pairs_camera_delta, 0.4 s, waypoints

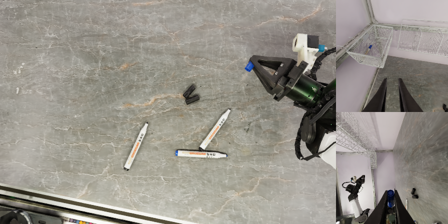R 190 -107 652, -81 -55 19, 9 21 97, 13. L -339 -212 353, 0 -81 59, 100 1 1, 22. Camera 748, 1 -13 -99

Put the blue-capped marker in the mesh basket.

R: position x=+0 y=+0 z=+0 rotation rx=+0.1 ry=+0.0 rz=+0.0 grip=-13 | L: position x=+128 y=+95 z=+85 rotation rx=-15.7 ry=-4.9 rz=+23.0 grip=-1
